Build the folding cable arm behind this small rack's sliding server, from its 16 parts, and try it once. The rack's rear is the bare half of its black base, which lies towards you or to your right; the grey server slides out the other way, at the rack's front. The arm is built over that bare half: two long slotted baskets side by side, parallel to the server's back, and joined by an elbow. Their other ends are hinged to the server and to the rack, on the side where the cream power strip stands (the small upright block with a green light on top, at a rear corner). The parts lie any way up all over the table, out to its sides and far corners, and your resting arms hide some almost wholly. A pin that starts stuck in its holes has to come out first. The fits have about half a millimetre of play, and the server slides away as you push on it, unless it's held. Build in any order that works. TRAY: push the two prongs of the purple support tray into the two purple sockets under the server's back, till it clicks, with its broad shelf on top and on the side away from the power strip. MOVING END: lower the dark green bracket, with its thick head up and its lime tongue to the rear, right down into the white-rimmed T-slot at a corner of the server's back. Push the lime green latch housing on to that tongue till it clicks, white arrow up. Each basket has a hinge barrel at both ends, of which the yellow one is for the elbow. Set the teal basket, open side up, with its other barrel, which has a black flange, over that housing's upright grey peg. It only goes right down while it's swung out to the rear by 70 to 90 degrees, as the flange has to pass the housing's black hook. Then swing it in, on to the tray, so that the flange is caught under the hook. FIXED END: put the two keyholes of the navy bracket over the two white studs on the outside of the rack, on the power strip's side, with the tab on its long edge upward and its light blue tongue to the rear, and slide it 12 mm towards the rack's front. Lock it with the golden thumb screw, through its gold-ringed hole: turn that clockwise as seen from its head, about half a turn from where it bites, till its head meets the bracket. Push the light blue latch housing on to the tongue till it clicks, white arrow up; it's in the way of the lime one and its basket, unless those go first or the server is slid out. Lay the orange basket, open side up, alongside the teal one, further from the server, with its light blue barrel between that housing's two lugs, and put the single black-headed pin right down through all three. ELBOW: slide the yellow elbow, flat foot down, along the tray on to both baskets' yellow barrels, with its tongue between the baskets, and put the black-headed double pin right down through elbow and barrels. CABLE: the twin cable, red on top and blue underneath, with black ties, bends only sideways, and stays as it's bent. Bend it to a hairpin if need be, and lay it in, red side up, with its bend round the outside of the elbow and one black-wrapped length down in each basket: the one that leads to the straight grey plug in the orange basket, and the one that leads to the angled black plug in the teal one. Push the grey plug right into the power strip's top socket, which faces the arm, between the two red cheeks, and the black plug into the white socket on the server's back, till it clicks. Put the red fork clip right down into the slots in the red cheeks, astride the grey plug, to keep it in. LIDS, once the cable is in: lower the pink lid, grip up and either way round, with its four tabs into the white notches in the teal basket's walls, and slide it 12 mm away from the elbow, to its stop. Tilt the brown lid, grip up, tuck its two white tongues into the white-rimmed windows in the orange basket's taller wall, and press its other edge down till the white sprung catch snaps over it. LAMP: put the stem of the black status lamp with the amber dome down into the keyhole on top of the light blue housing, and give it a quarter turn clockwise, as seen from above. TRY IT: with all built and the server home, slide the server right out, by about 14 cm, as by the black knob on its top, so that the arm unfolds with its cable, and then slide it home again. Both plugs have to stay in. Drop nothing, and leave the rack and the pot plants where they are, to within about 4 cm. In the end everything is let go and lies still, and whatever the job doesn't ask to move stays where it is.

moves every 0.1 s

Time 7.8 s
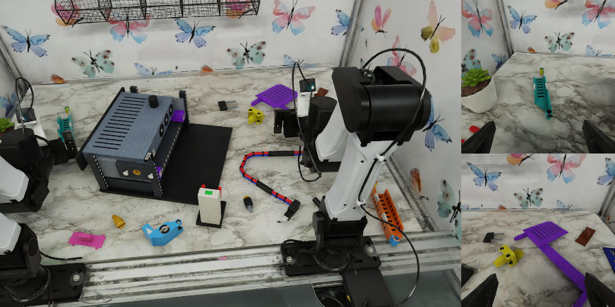C546 R541643428487523596599501513096 L382644403470523593595501531095

R499501513494500499493 L500502515494501499494
R498502525489500499493 L501503530489502499494
R498501532487501499500 L501501537487503499500
R499498532482501498492 L502499539483504498492
R500503528476502497493 L504505536476505497492
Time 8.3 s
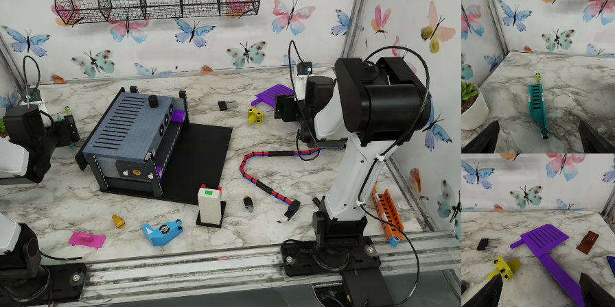C546 R541641439488533594599501513084 L381641416472532590596503529085

R499499521472501497489 L505502531472505497489
R499495514470501497493 L505499525470505496493
R498492499468501496489 L506498510467506495489
R498489488467501496493 L507497499465506495493
R499483474466501496489 L508491485465506495489
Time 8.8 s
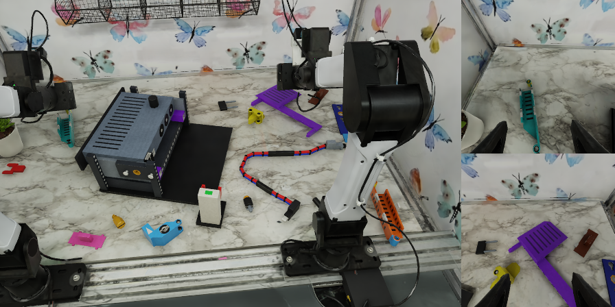C546 R541631448490558581599501511067 L383630429479556580598506521068

R502478464466501496493 L508486476465505494493
R503472452467500495490 L508481463465505494489
R503468442467500495493 L509477453465504494493
R504468433469500495491 L510476442466504493490
R505467428470500495494 L511475435467504493494
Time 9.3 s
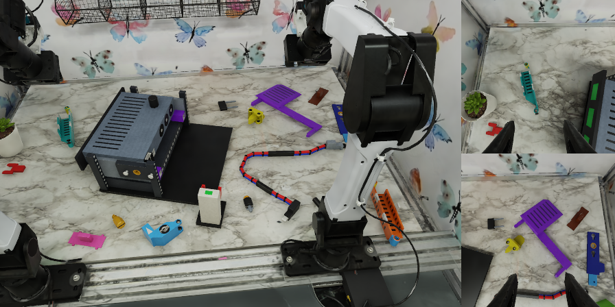C546 R542614437494580560600500510051 L386613421487579560599505515052

R506470423471500496492 L511477430468503493491
R506470422473500496494 L511476428470503493494
R506471420474500496492 L511477426471503494492
R506470419476500496495 L511477424473502494495
R505480437481500497500 L508488442478502495500
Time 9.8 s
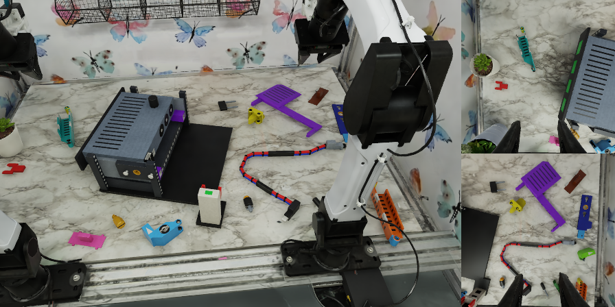C546 R544600416497592538599499510040 L390599400494592539599502511041

R504491455487500498500 L505498460484501496500
R502500472490501498500 L503505476489501497500
R501501483494501499500 L501505486493500498500
R500500488496501499500 L500502492495500499500
R500499491 L500502494497500499500
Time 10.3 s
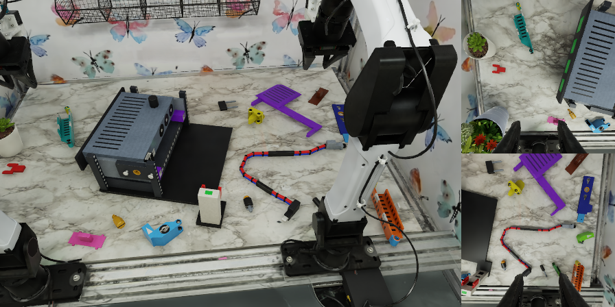C546 R544599408498595530599498510040 L391599393496596528599501510041

R500498493 L500501496
R500498496 L500499498
R500497498 L500498499
R500497500 L500498500
R500497500 L500498500
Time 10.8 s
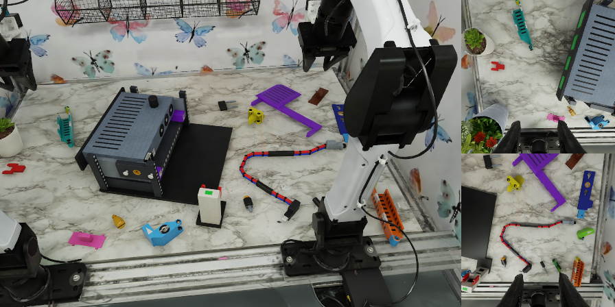C546 R544599407499596528600498510040 L391599392497596527600501510041

R500498500 L500498500
L500498500
L500498501
L500498500
L500498500
hold
L500498501
L500498500
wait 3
R498508514499495500500
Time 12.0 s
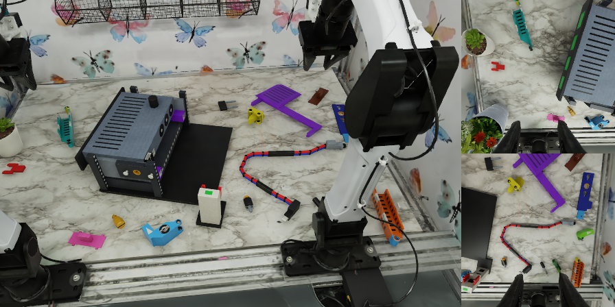C546 R544598407499596529599498510040 L391599392497596527600501510041

R497514527497491500500
R496520539496487500500
R496525545496485500500
R496526543496484501500
R497524540497484502500
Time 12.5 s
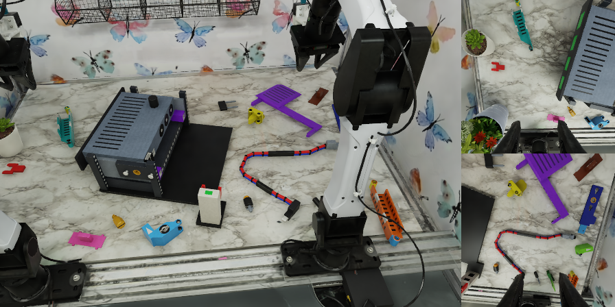C546 R543607420497597523597497524040 L391599392497596527600501510041

R497525539498484503500
R497528537498484503500
R497530535497484503500
R498531535498484504505
R499533535498484504505
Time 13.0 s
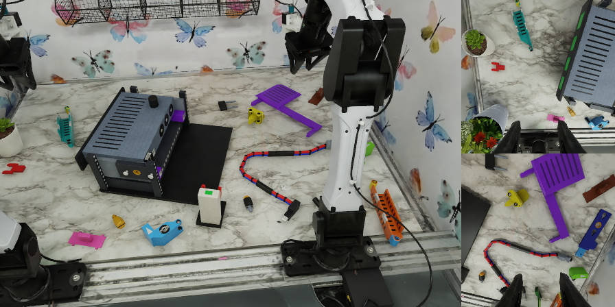C546 R543618434493598519592499540043 L391599392497596528600501510041

R499535532498484504500
R499536531498484505500
R499538529498484505500
R500539528498485505500
R500540526498485505500
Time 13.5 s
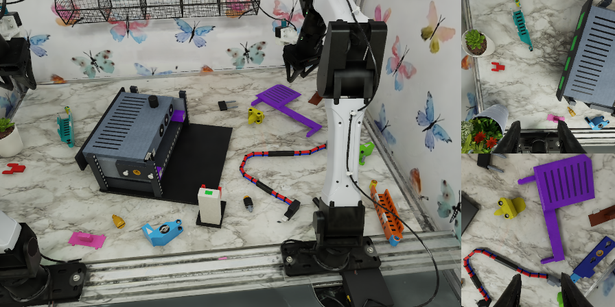C546 R544632446488598514584502555044 L391599392497596528600501510041

R500542525498485506500
R500540522498486506500
R500530515498489505500
R500526511498490505500
R499522508498491505500
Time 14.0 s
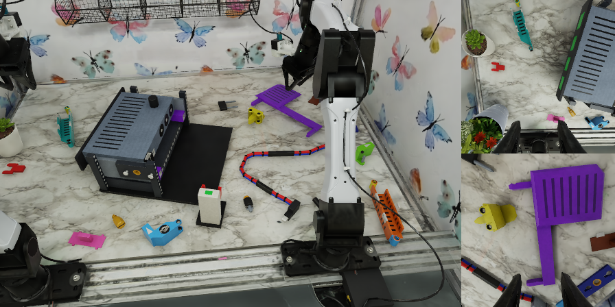C546 R545644454484598512576505565044 L391599392497596528600501510041

R499523507498492505500
R500524505497493505500
R500522503497494505500
R500519503498495505500
R500516502498496505500
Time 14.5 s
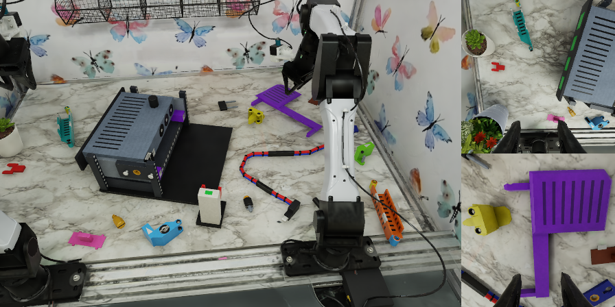C546 R545649456481598511571505570044 L391599392497596528600501510041

R499516502498496505500
R499519501497496504500
R499519501496496504500
R499515501497497504500
R499511499497498504500
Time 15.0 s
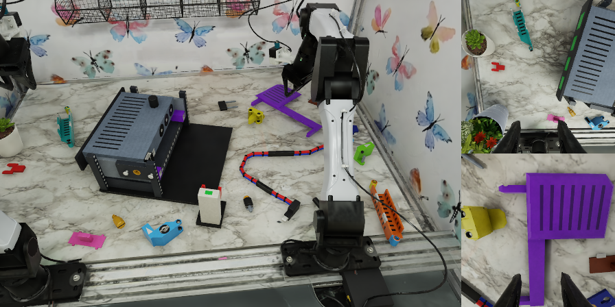C546 R545653458481597511569505572044 L391599392497596528600501510041

R499509495496499504500
R499509495496499504500
R499509495496499504500
R499509495496499504500
R500508496496499503500
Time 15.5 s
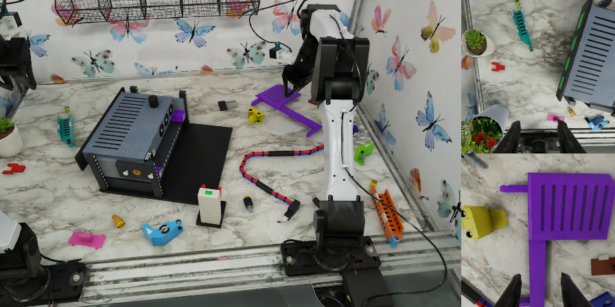C546 R545654458479597510568508573044 L391599392497596528600501510041

R500506496497500502500
R499503497
R498500497
R499500498
R500499498
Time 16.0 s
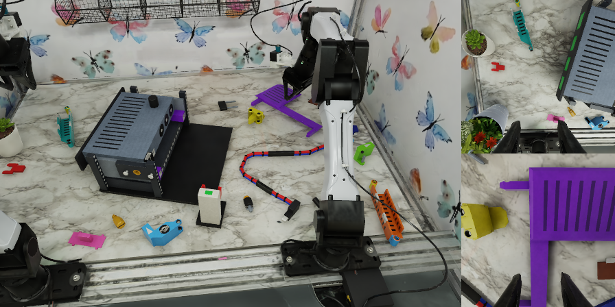C546 R545655457477597508568510573044 L391599392497596528600501510041

R500498499
R500498499
R500497500
R501496501
R501496501
R501496501
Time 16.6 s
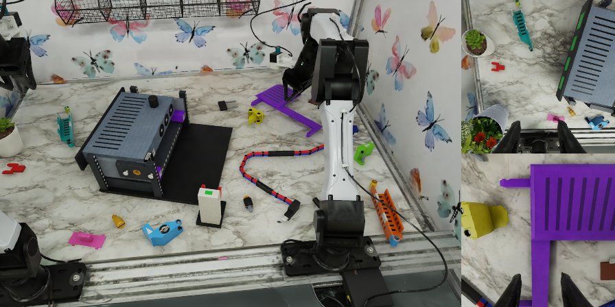C546 R545656457477597506568511572045 L391599392497596528600501510041

R497506503
R495514504
R495514504
R495513506503501500500
R494510509504501500500
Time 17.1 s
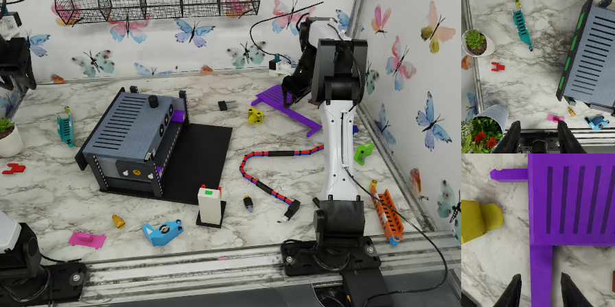C546 R545663456477597505568513572045 L391599392497596528600501510041

R493508508504501500500
R493506508504500500500
R493506507503500500500
R494505506503500500500
R495504505
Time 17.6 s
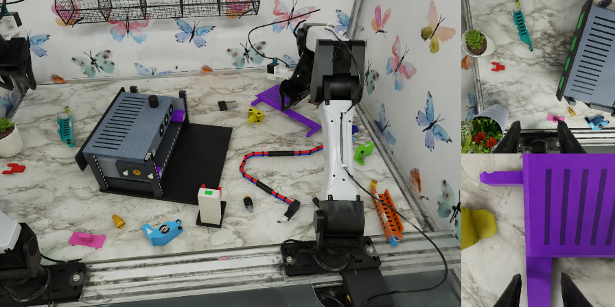C546 R544666457477597507568511572045 L391599392497596528600501510041

R494506504
R494506505
R494507505
R494507503
R495506502
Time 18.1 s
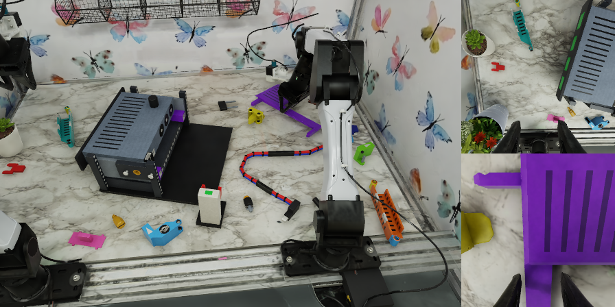C546 R543668458477597508568510572045 L391599392497596528600501510041

R496504502
R496503501
R496503501
R496503501
R497502501
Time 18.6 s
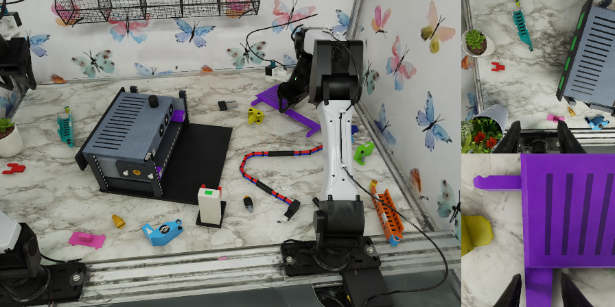C546 R542668458477597509568510572045 L391599392497596528600501510041

R498502500
R500502500
R500502500
hold
R500502500
R500502500
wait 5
R500503499
R499505498
R499505498
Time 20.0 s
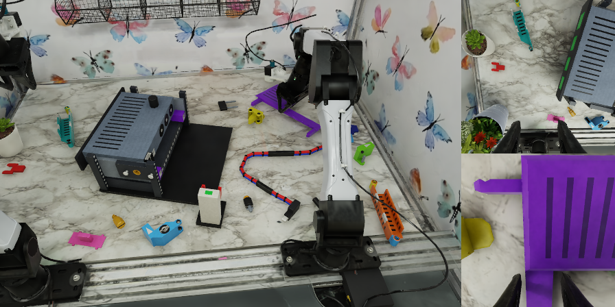C546 R542669458477597509569510572045 L391599392497596528600501510041

R499505498
R499503499499500500460
R500502499499500500460
R500502499499500500473
R500502499499500500473
R500502499499500500473
hold
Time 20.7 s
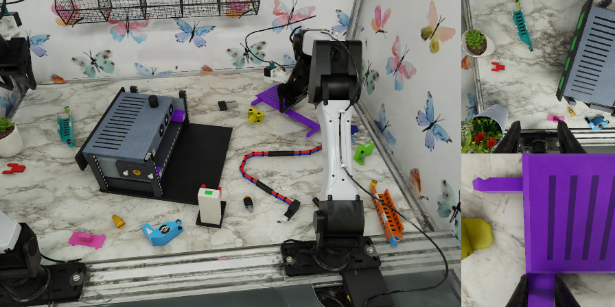C546 R542669458477597508569510572028 L391599392497596528600501510041

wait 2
R500502499
hold
R500501498
R500501498
R500501498
R500501498
hold
R500501498
R500501499
R500501499
R499487498
R498473497
R486467491498504498490
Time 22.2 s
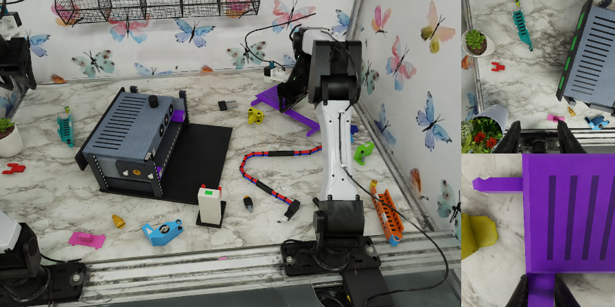C546 R541668457477597506569512572028 L391599392497596528600501510041

R476464488499508497490
R467462486500511496490
R465456482502513496490
R467453483503514496490
R472451485505516496490
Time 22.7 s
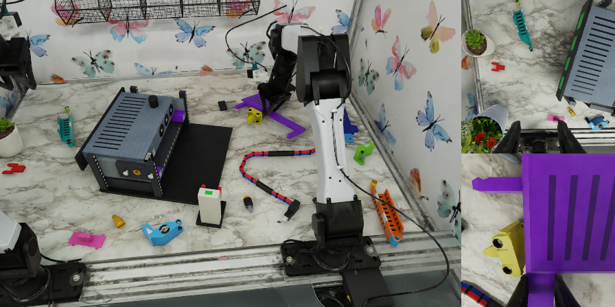C546 R526663447482598498576515563028 L391599392497596528600501510041

R475451487507517495490
R476454484507518495490
R476455482508518496490
R475459481509519496490
R475462481510520497490
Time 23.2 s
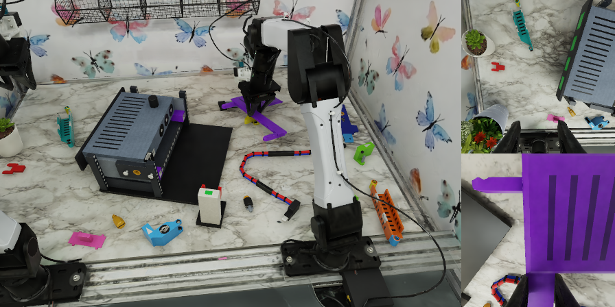C546 R514654435489599498587510549028 L391599392497596528600501510041

R474464483511520497490
R472469486512521497490
R470473488513522498490
R471476490513522498490
R470480492513523499490
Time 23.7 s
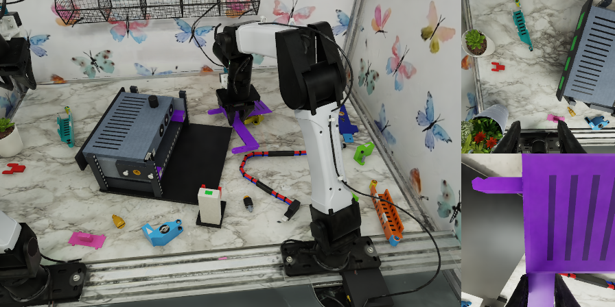C546 R501652422496600501595503531028 L391599392497596528600501510041

R468483496514524499490
R470485498514523500490
R469487497515523501490
R470489497515522502490
R472490498515521502490
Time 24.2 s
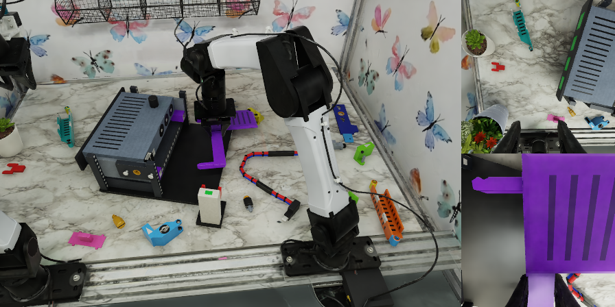C546 R488656414502600506599497510028 L391599392497596528600501510041

R480485505515517503490
R484485507514515504490
R487485508514514504490
R488485507513513504490
R486483506513510504490
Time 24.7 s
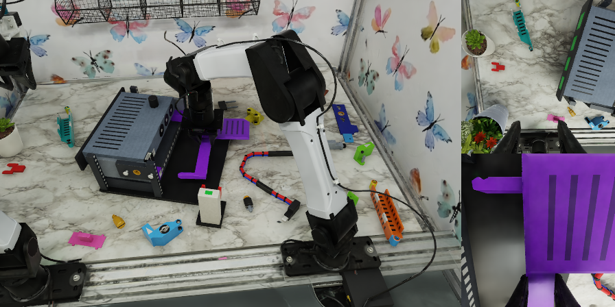C546 R481658409504599511600497495028 L391599392497596528600501510041

R487482508512509504490
R490481510512508504490
R492481511512507504490
R493483510511507503490
R492483509511506503490
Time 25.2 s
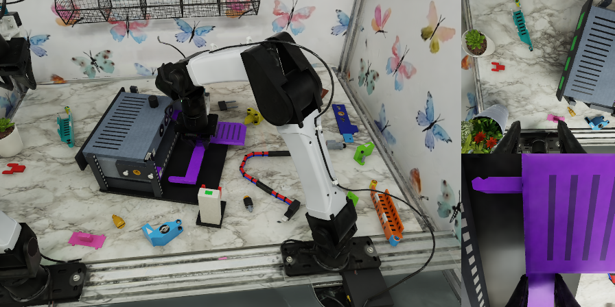C546 R478659407504599514599498488028 L391599392497596528600501510041

R492482510511505503490
R495482512510504503490
R498482513510503503490
R499482514509502503490
R499482514509502503490
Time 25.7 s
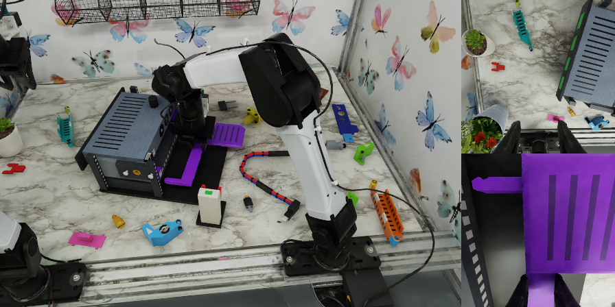C546 R477660406504599515599498485028 L391599392497596528600501510041

R498481514509502503490
R499481513509501503490
R499483510507501502490
R499489507504500502490
R500497503
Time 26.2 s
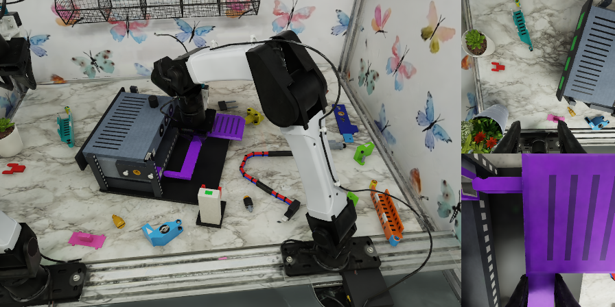C546 R476655409502597522599501484028 L391599392497596528600501510041

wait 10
R497502500
R495503500499501500490
R495503500
R497503500
R499505499
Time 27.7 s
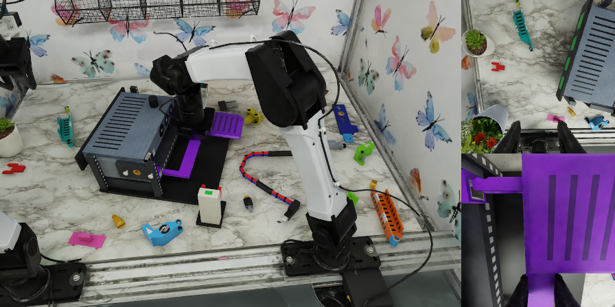C546 R476654410502597523599502484028 L391599392497596528600501510041

R500505498
R500504498
R500504498
R500504499
R499502499
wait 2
